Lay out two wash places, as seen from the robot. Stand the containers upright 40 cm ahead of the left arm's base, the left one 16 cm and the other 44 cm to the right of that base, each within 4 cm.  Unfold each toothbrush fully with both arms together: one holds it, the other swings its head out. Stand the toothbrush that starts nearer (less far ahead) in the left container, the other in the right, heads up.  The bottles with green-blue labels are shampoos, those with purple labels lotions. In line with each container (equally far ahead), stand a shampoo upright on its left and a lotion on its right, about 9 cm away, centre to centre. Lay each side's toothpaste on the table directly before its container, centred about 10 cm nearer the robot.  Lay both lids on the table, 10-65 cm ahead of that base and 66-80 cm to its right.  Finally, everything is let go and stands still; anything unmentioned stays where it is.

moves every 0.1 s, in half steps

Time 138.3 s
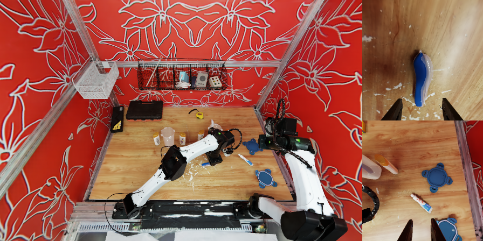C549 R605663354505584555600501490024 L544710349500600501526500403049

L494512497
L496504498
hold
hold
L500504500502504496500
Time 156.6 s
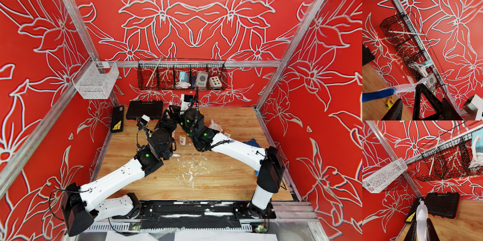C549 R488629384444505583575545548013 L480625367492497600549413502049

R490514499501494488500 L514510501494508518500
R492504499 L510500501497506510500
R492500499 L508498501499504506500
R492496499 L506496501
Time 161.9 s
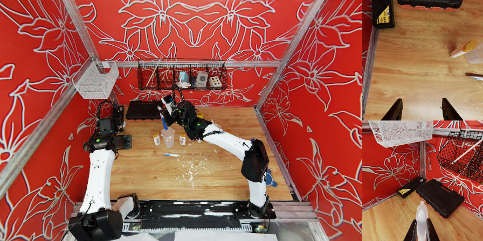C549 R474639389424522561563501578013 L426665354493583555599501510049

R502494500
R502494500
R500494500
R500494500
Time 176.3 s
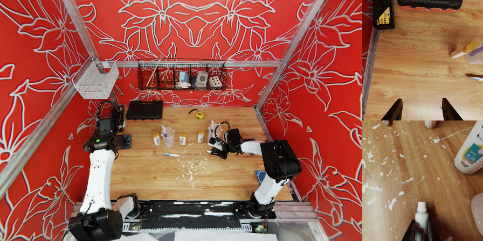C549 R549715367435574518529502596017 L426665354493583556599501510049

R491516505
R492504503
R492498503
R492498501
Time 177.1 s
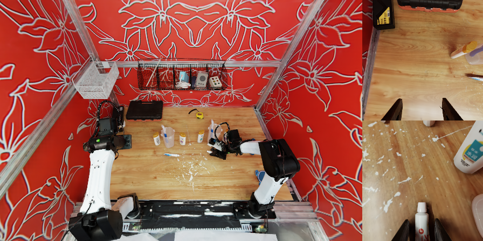C549 R548716368435573519529501596033 L426665354493583556599501510049

R494500497
hold
hold
hold
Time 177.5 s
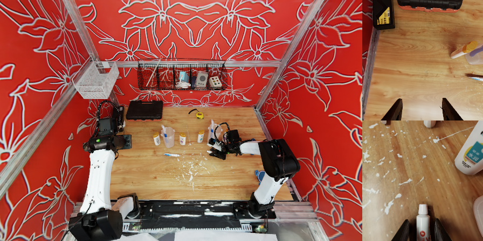C549 R548716368434573519529501596033 L426665354493583556599501510049

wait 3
R509460495
R517418492502500498500
R539376490503508494508
R557346493507518491508
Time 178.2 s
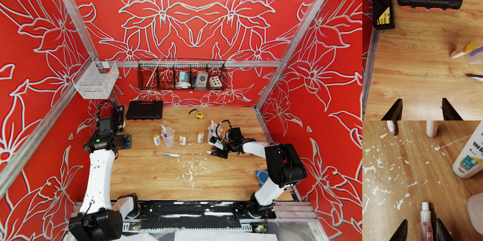C549 R549705366434573521530500595039 L426665354493583556599501510049

R596360487499546490522
R625388474485570489518
R644424462473590493524
R647446456464600497515
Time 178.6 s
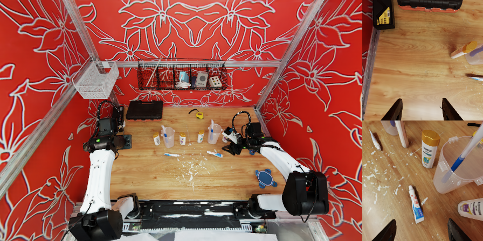C549 R567685365445573540559500580069 L426665354493583556599501510049

R653458453467604491514
R658462447471606485507
R655444453478608480500
R650422462486610477500
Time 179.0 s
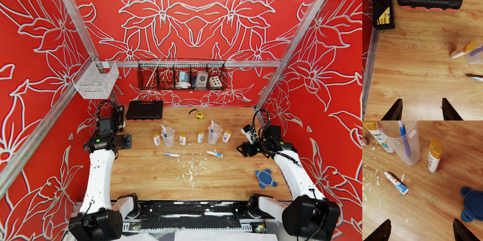C549 R589678358473581552591504541078 L426665354493583556599501510049

R625404472494606483500
R607400474497602492500
R574428479496574498500
R550454485494550499500
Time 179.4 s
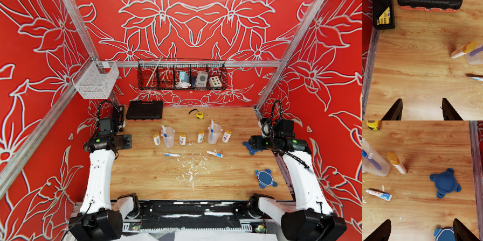C549 R601665356497582557600502502078 L426665354493583556599501510049

R534482485494530499500
R525492488494518497500
R523488492499512494500
R522484496503510492500
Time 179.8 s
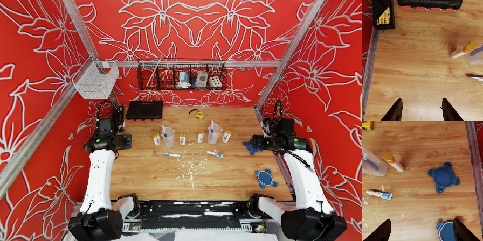C549 R602665354499584554600505495078 L426665354493583556599501510049

R522482500503510492500
R518482500505508492500
R512488501503504494500
R506494499
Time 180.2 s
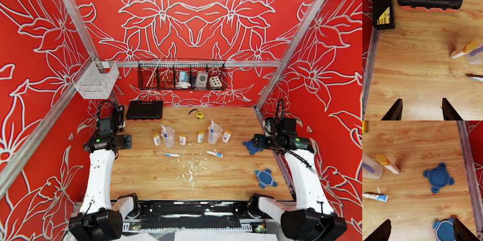C549 R604663354503584554600502491078 L426665354493583556599501510049

R502496500
hold
hold
hold
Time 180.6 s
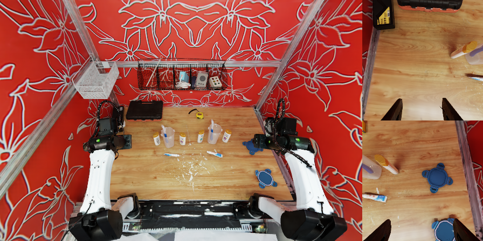C549 R605663354504584554600501491078 L426665354493583556599501510049

hold
hold
hold
hold
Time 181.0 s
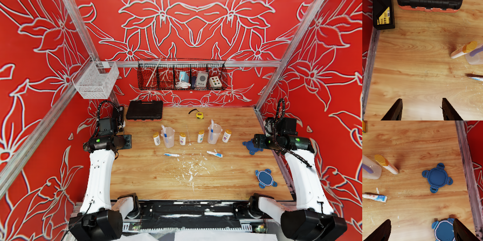C549 R605663354504584554600501491078 L426665354493583556599501510049

hold
hold
hold
hold
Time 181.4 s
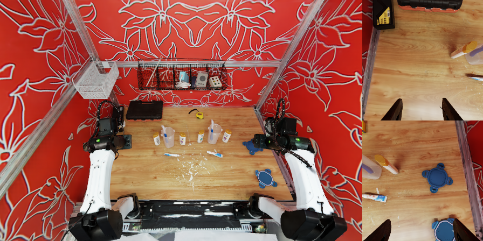C549 R605663354504584554600501491078 L426665354493583556599501510049

hold
hold
hold
hold
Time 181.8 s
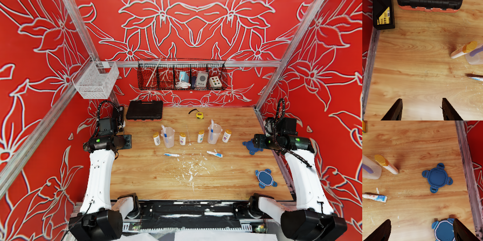C549 R605663354504584554600501491078 L426665354493583556599501510049

done
